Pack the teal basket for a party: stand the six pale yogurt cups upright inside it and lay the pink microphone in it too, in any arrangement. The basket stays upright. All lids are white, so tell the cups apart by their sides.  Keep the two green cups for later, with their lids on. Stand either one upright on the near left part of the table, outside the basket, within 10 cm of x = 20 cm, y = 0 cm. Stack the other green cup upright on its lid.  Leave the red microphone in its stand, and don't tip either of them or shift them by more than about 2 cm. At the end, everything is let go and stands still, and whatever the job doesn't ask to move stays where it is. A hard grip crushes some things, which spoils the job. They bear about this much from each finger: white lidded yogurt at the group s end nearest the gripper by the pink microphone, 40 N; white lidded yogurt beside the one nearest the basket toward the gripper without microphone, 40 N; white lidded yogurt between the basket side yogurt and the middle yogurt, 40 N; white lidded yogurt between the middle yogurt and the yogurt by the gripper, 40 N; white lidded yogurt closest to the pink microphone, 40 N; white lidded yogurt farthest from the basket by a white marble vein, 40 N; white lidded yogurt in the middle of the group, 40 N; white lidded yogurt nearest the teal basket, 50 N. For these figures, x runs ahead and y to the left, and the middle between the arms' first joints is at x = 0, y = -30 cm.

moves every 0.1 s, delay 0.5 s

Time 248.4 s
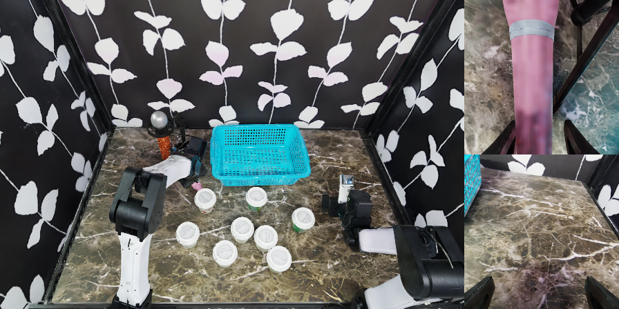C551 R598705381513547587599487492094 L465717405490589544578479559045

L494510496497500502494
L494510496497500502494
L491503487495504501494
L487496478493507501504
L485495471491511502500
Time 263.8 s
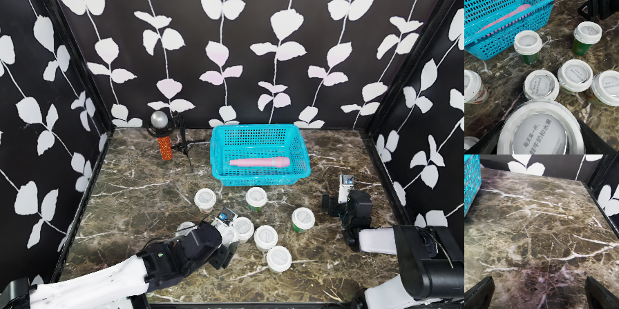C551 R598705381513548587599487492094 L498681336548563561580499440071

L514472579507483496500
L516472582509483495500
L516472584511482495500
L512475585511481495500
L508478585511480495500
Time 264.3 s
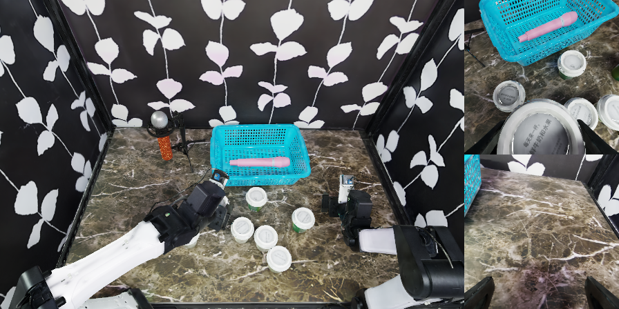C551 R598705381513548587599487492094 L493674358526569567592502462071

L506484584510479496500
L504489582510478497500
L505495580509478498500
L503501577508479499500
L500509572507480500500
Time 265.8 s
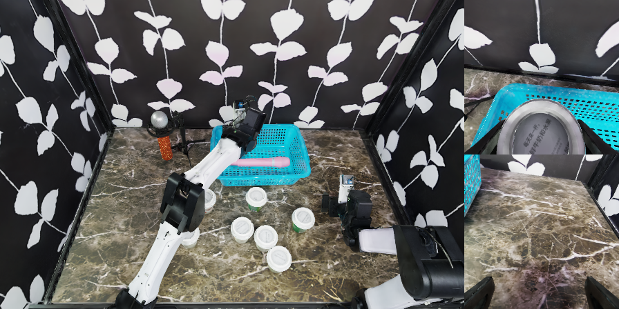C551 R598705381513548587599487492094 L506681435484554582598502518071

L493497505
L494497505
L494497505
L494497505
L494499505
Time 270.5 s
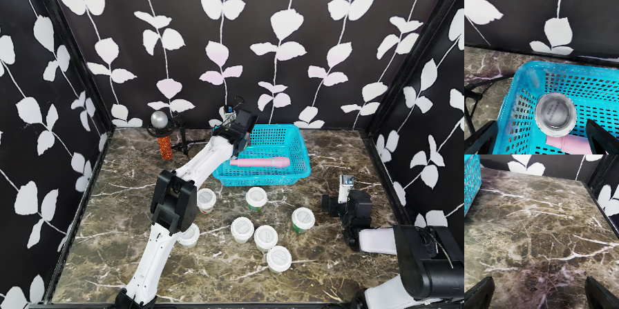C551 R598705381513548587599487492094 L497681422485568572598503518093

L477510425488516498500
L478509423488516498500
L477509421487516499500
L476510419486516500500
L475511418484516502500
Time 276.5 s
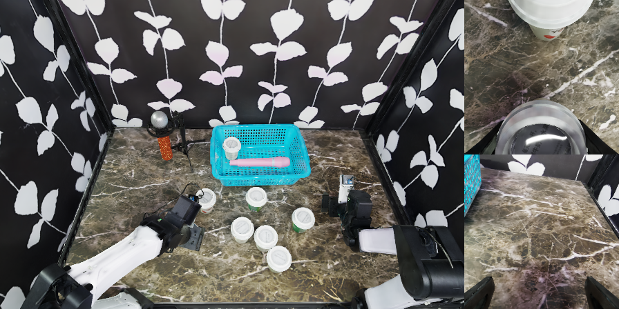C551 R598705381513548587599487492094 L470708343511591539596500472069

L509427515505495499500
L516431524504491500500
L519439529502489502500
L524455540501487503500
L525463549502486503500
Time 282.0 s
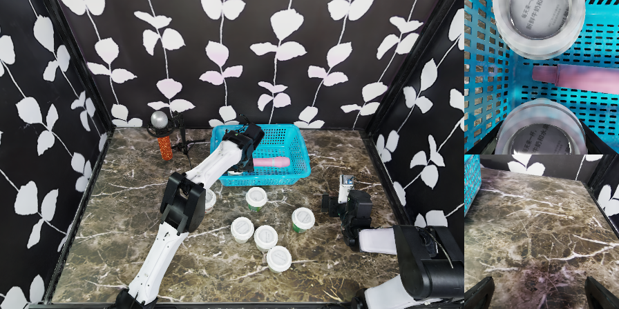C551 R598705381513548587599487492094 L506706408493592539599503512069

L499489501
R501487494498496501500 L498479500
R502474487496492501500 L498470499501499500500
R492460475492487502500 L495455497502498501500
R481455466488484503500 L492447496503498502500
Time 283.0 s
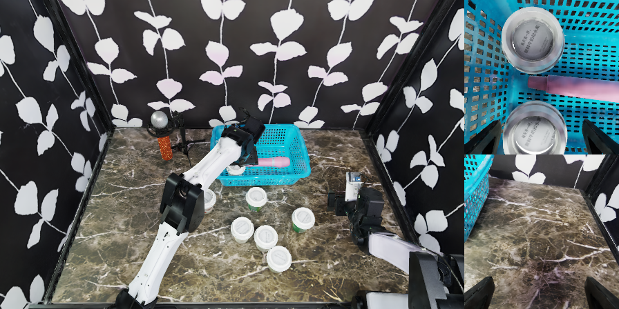C551 R598690377506546589599488500094 L508693411497588547599496512085

R450513434473490498500 L439469471509499499500
R454514437474493495500 L438480473508500499500
R457514440476495494500 L439485474508500499500
R460509443478497492500 L440487476507501499500
R462506445480498491500 L440488475507502500500
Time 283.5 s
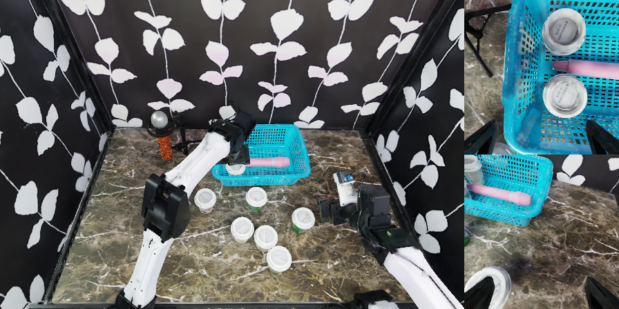C551 R574680357482563575596493528094 L493682398492590543599502514093

R467505452483500491500 L440488474507503500500
R472505459485501492500 L440489472506503500500
R484510474490503493500 L441489470506503500500
R490515486493504495500 L442490470505504501500
R499521495497505496500 L443493468504505501500
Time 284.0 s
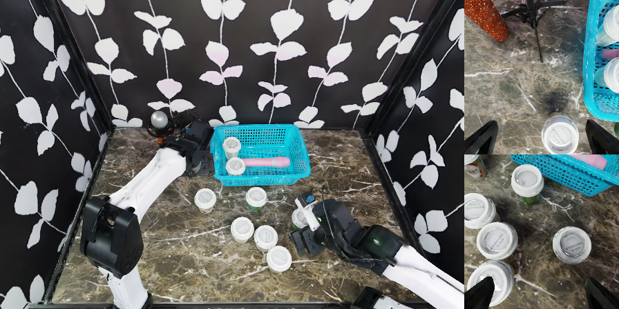C551 R549683333472583549586499551094 L464679384490588547598502518093

R502525499499504497500 L443496468502506500500
R503520500500503498500 L444497469502507500500
R503513500 L445497469502508500500
R501504501 L450497469502509500500
R503503501 L454497470502510500500
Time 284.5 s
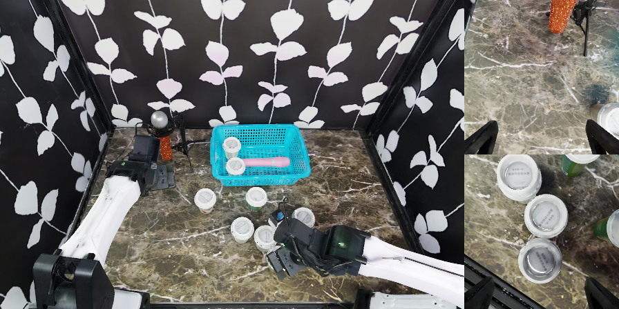C551 R538688322477591535584501554094 L436676370488585552598501522093

R505503500 L466498475501510499500
R506504500 L476498480501511499500
R506504500 L493498490501511499500
R506504500 L502498498501509499500
R506504499500501497500 L508497503501508499500
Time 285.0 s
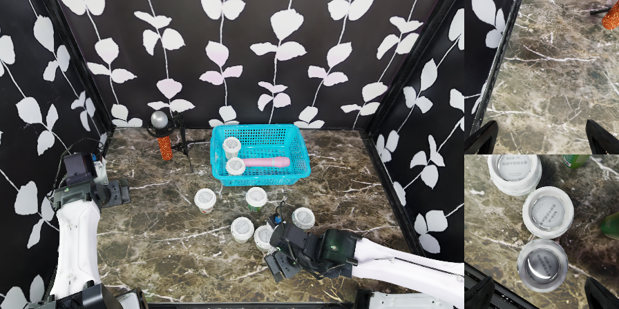C551 R538692322477591535585502552094 L408674356484583554596501527093

R506504499500501497500 L507497503501505498500
R506504499500501497500 L506497503501504498500
R506504499500501497500 L505497502501503498500
R506504499500501497500 L504497502501502498500
R506504500500501497500 L504497502
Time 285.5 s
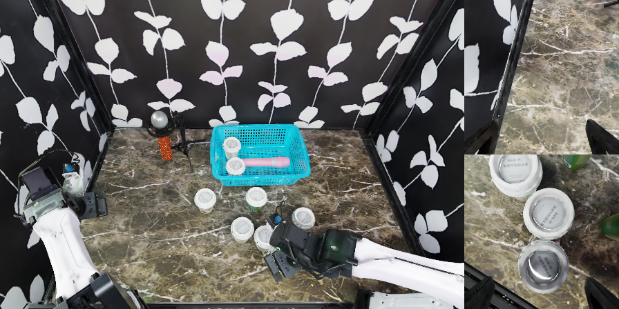C551 R538692322477591535585502552094 L400675350487583555598502521093

R506504500 L504497502
R505503500 L504497502
R504502500 L504497502
R504501500 L504497502
R504501500 L503497502
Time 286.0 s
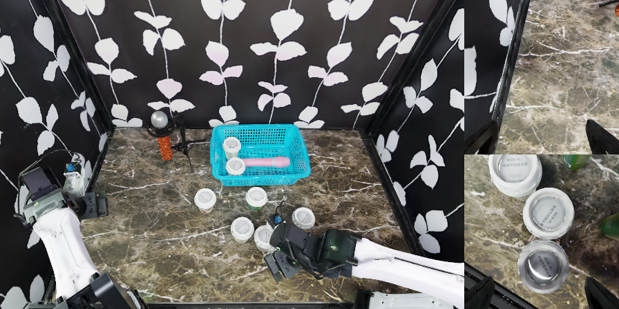C551 R538692322477591535585501552094 L401675351488583555598501519093

R504501500 L502497502
R503501500 L501497501
R503501500 L501498501
R503501500 L501498501
R502501500 L500498501
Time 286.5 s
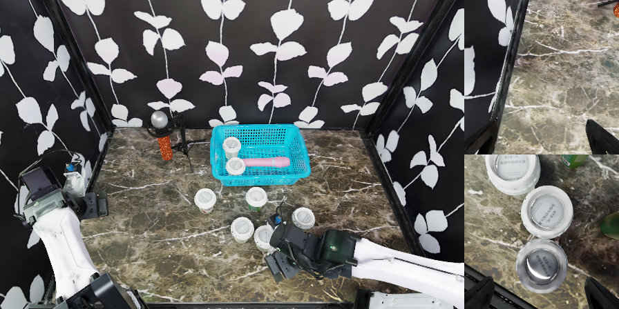C551 R538692322478591535585501552094 L401674351489583555598500519093

R502501500 L500498501
R502501500 L500498501
R502501500 L500498501
R502501500 L500498501
R502501500
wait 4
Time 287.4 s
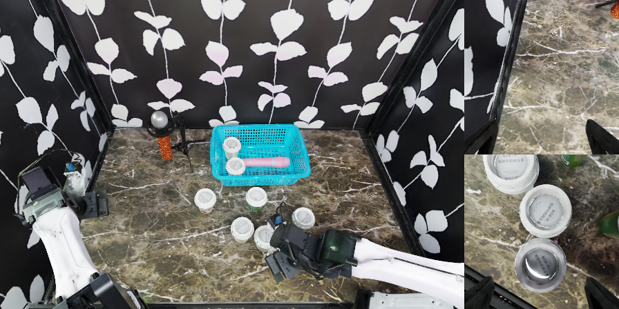C551 R539693322479591535586500552094 L402674351490582556598500518093

R498510503
R496520506500499500500
R495526507
R492525508
R489518508502498504500
R488514507502498505500
R488510506502498505500
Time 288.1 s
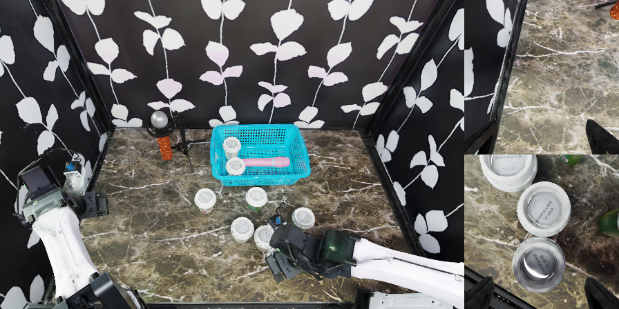C551 R539696322481592534586498552094 L401674351490582556598499518093

R490507505501498504500
R491503504501498504495
R492500503501498504495
R494499502501499503492
R495498502500499503492
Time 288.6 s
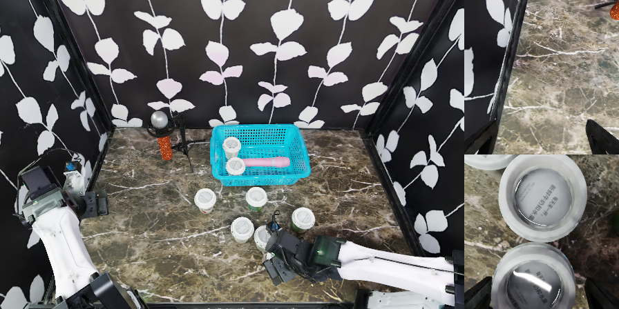C551 R539706323483592534586497552094 L401674351490582556598499518093

R495498502500499503492
R495498502500499502492
R495498501500498502492
R495498501500498502492
R495498501500498502492
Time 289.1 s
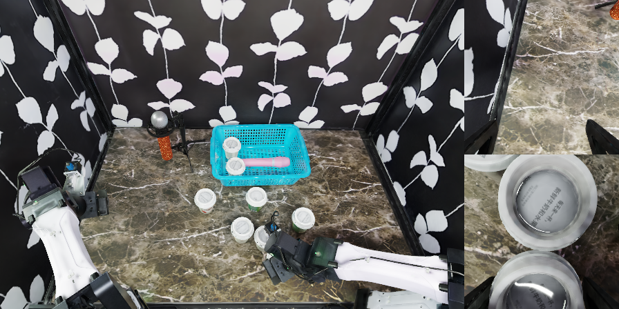C551 R538707323481592535585497552083 L401674351490582556598500518093

R496498501500499502492
R496498501500499502492
R496498501500499502495
R495498501500499502506
R498482496501499503500
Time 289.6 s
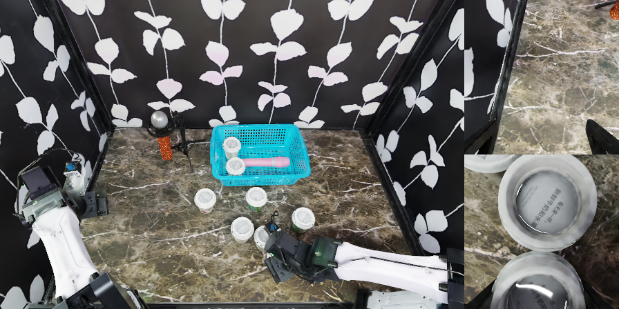C551 R538707324481592535585497552072 L401674351490582556598500518093

R501466491502500505500
R502454491502500505500
R499446496503501505500
R500440505502504503500
R505437510501507500500
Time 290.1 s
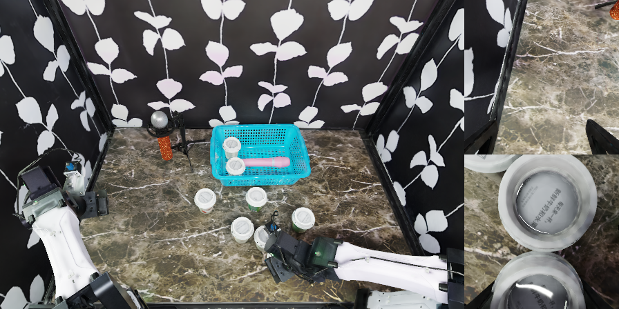C551 R539707324481592535585497552071 L401674351490582556598500518093

R507438520501509499500
R509443529502510498500
R507459541501510498500
R503468549501509498500
R496476561502508500500
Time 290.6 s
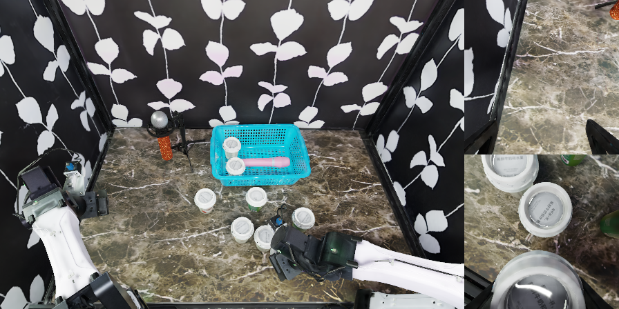C551 R538688322478590536586501551071 L401674351490582556598500518093

R488479569503506502500
R485481574504505504500
R482480578506504505500
R482478578506504505500
R483476578507505505500
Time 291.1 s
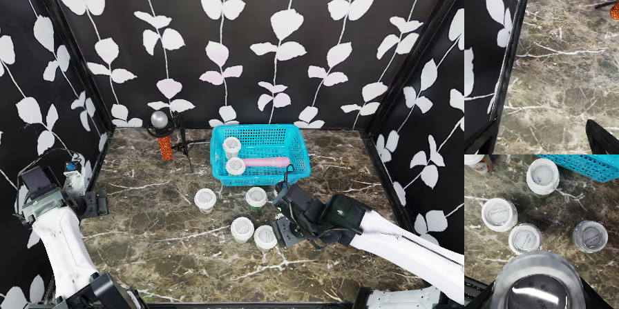C551 R540673340487591540594498535071 L401674351490582556598500518093

R485477578507506505500
R488481575506508503500
R489491571504509503500
R489499567503509502500
R493513554502509501500
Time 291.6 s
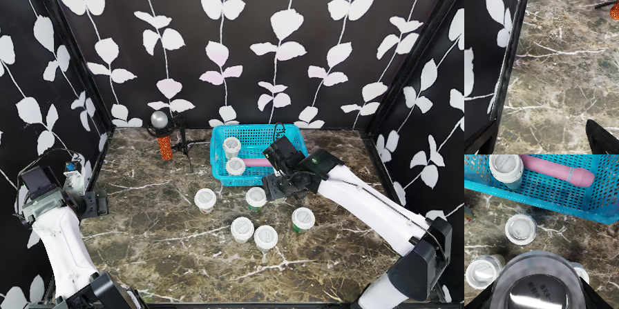C551 R536670371492590544597497523071 L401674351490582556598500518093

R496522544502508500500
R500528528501506500500
R500526522502504501500
R499511516505503502500
R498501514506502503500
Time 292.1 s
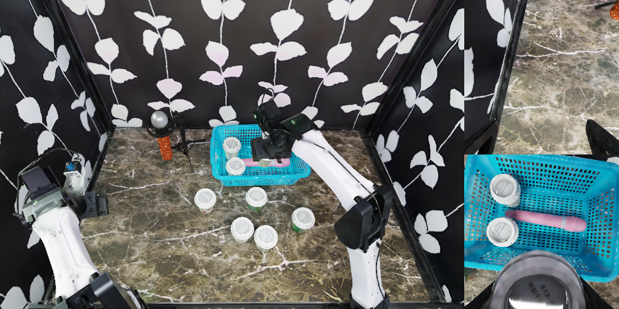C551 R530670401495587549599499512071 L401674351490582556598500518093

R497493513506502503500
R498489511506502503500
R498489510506502503500
R499489510506501503500
R499489510505501503500
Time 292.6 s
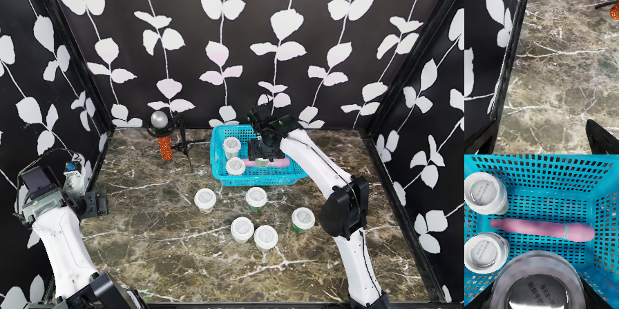C551 R530683406500589545600497508071 L401674351490582556598500518093

R499490509505501502500
R499489508505501502500
R499489508505501502500
R499489508505501502500
R499489508505501502500
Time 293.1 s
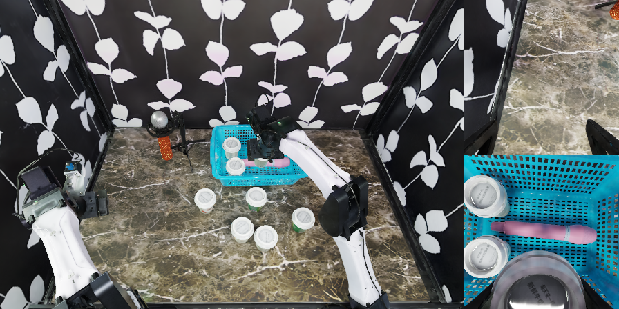C551 R530683406499589546600498507071 L401674351490582556598500518093

R499489508505501502500
R499489507504501502500
R500490506504501502500
R500491505503501502500
R500492504
R500493503
R500493502
R500493502
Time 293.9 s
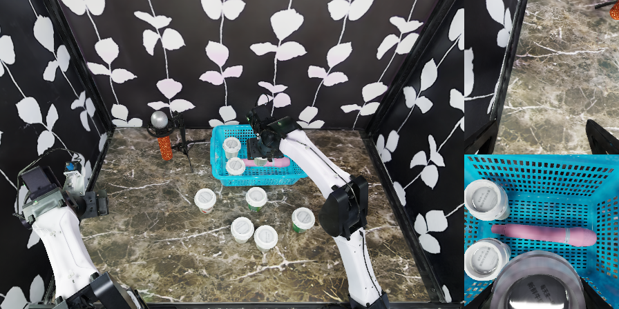C551 R529682407499588548600498507071 L401674351490582556598500518093

R500493502
R500493502
R500493502
R500493502
R500493502
R501513500497500501500
R501533499492500501500
R502546498490500501500
R500556497489499501500
R498556497491499501500
R495549498494499502500
R494539499497499503500
R494532501498499503500
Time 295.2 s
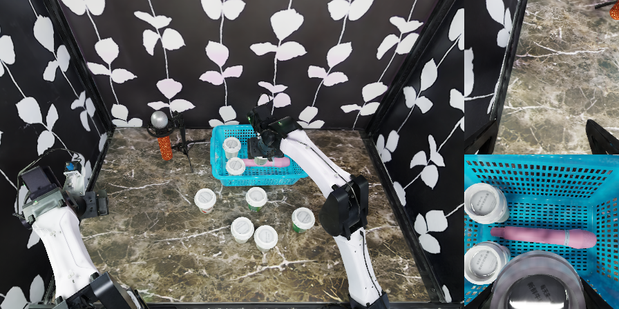C551 R531685409499588547600499505071 L401674351490582556598500518093

R495526501499499503500
R495522501499499503500
R496518499498499502515
R497514498497499502515
R497511497497499501509
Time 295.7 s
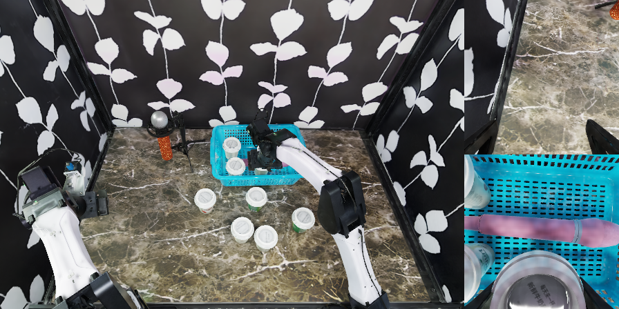C551 R532702407500592540600498505071 L401674351490582556598500518093

R498512495496499501500
R499513494496499501500
R499513494495499501500
R499494494496499501500
R499475494497499501500
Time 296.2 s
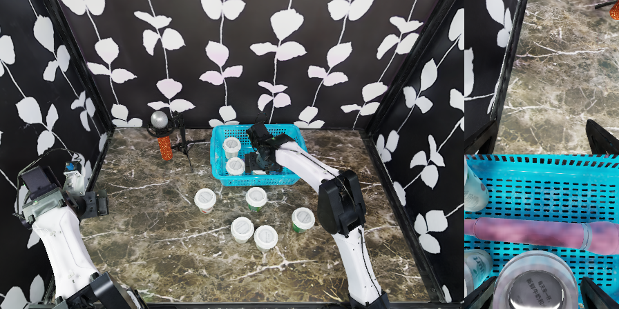C551 R531704409498590543600499505085 L402674351490582556598500518093

R499458490497497501500
R500450485496496501500
R502456464492492499508
R503458447489488498508
R503464429488483498505
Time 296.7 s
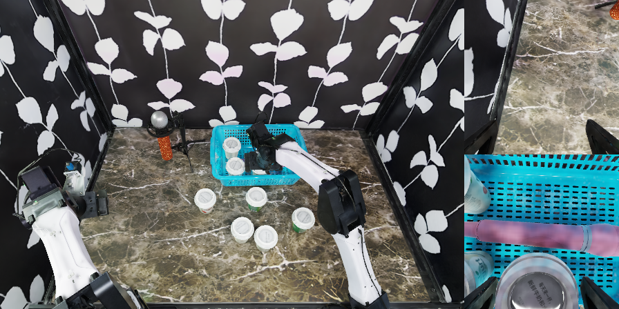C551 R530701410498590543600500505085 L402674351490582556598500518093

R502470419489480498500
R498487410489477498500
R495499410490476498500
R494510412490475498500
R494513415492476499500
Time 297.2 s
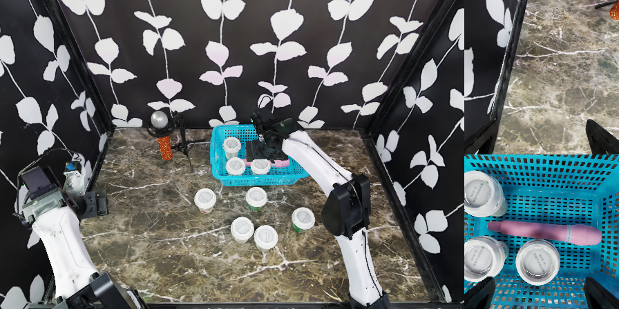C551 R532682403495590543600501510093 L402674351490582556598500518093

R495512418492477499500
R497511418493478499500
R497510427493480499500
R499512434493483498500
R498519453494487498500
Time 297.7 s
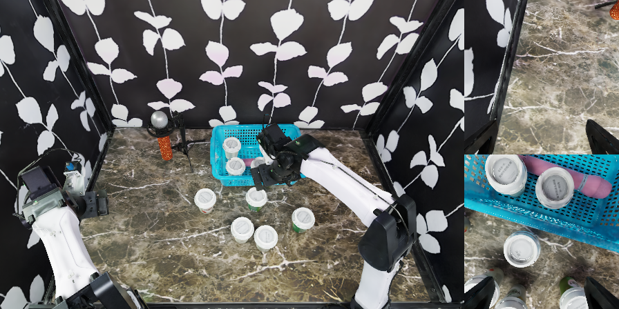C551 R533679369490594531594498535093 L402674351490582556598500518093

R498525466494490498500
R498531480495493498500
R497533487496495500500
R497524490496496501500
R497515491497496501500
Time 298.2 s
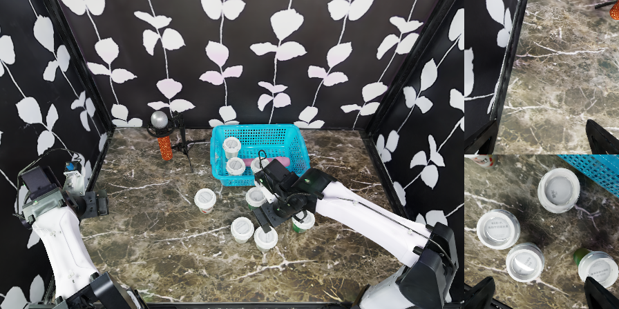C551 R532682344485596525583498555093 L402674351490582556598500518093

R496506492497496501500
R498506491496496500500
R500507489495496499500
R500507489495497499500
R500507488495497499500
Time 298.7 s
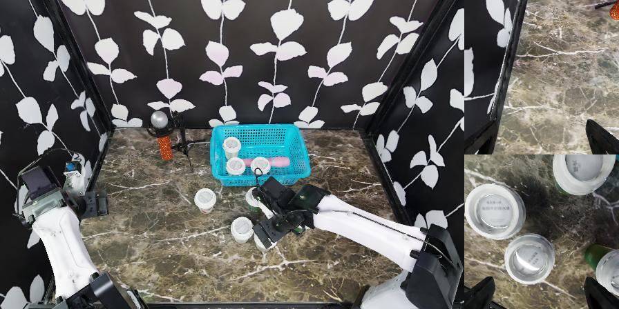C551 R532691341486596523582498558093 L402674351490582556598500518093

R500507488495497499500
R501507488495497499500
R501507488495497499500
R501507488495497499500
R501507488495497499500
R501507488495497499500
R501506489496497499500
R501505491496497499500
R502503495498498499500
R502502496
R503502497
R503501497
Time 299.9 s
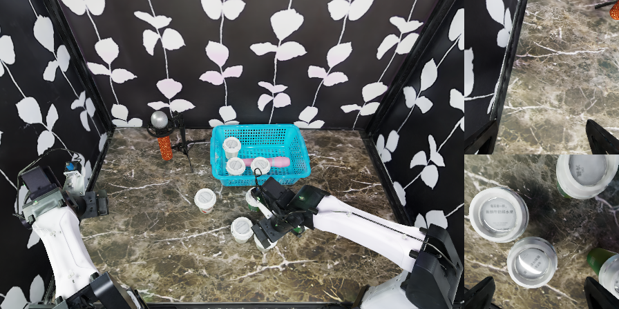C551 R532692340485596522581499559093 L402674351490582556598500518093

R502501497
R502501498
R502501497
R502501497
R502501497
R503501498
R500514498498500498500
R498528498497500497500
R496535500497500497500
R494536502498500497500
R493528504
R493522504
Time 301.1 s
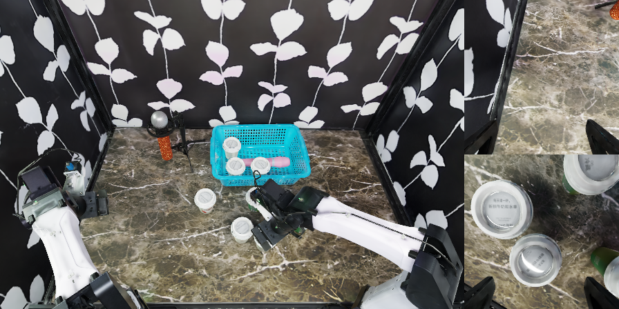C551 R532693339485597521580500560093 L402674351490582556598500518093

R494517504
R495515503
R496511503500501501495
R497507502499501501495
R498505501499501500492
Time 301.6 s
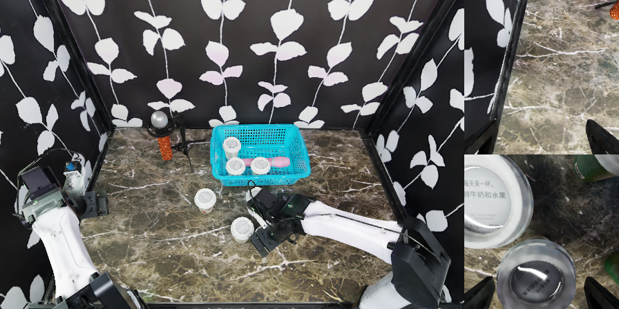C551 R531704338489598517579498561093 L402674351490582556598500518093

R499505501499501500492
R500505501499501499492
R500505501499501499492
R501505500499501499492
R501505500499501499492
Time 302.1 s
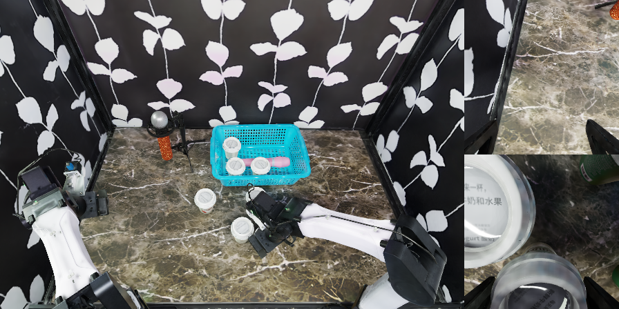C551 R530707339487597519579499561086 L402674351490582556598500518093

R500505500499501499492
R500504500499501499492
R500504500499501499492
R500504500499501499495
R500504500499501499506
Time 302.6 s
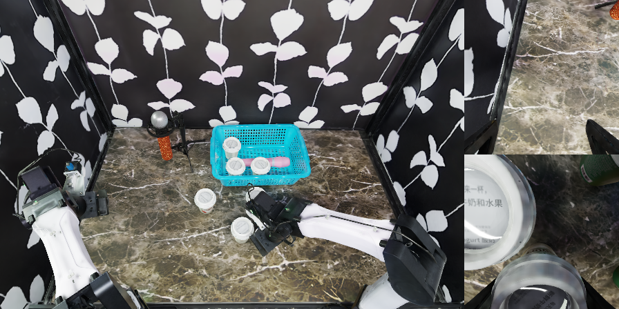C551 R530707339487597519579499561072 L402674351490582556598500518093

R503488495500501500500
R506470490501502502500
R509458493501503502500
R509447499503504503500
R513440518504510503500
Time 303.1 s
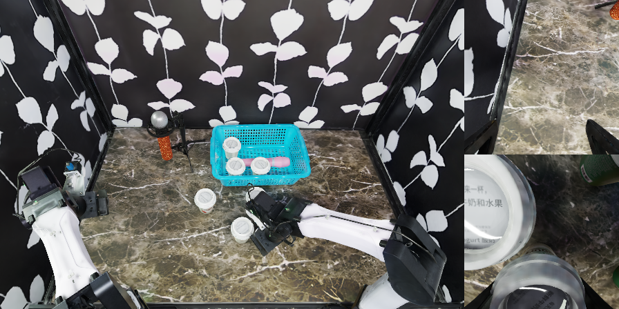C551 R530707339487597519579499561071 L402674351490582556598500518093

R521440531504515501500
R528444547503520500500
R530449555503523499500
R527459562503522498500
R524466565503521498500
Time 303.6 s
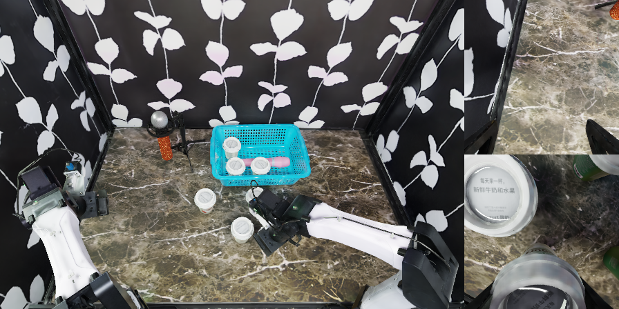C551 R531696337486597519580500559071 L402674351490582556598500518093

R523470568504520498500
R523470570506520499500
R525472571507520499500
R526475571507520499500
R528484567506520499500
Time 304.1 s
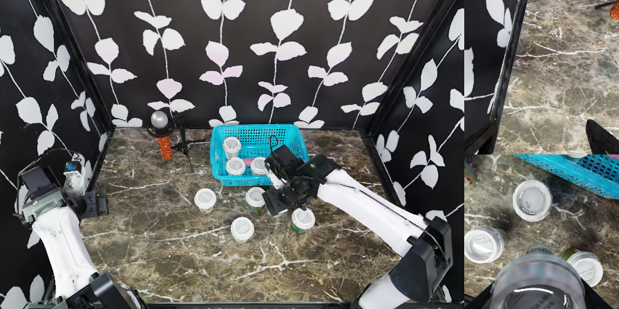C551 R539677361490596526594500535071 L402674351490582556598500518093

R529493561505521499500
R528510547503519499500
R525522537502518498500
R519529525502513498500
R513529523504510499500
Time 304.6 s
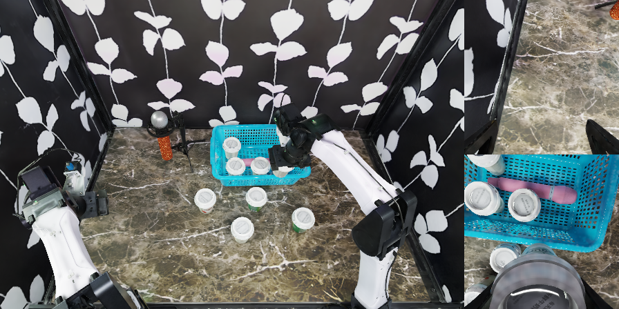C551 R545669391495593536599501511071 L402674351490582556598500518093

R508518518505506499500
R507503516507505500500
R506491515508504500500
R507491512507503499500
R508491509505503499500
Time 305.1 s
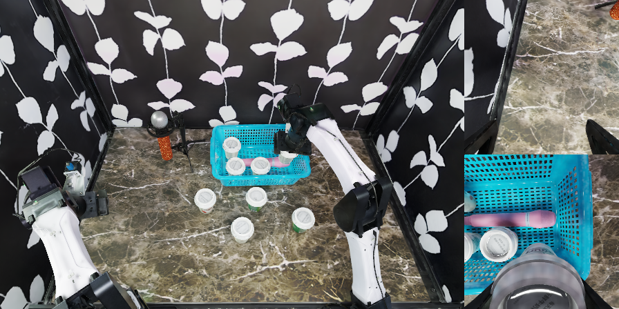C551 R551680404503594533600499494071 L402674351490582556598500518093

R508491508505503499500
R508491508505503499500
R508491508505503499500
R508491508504503499500
R508491507504503499500
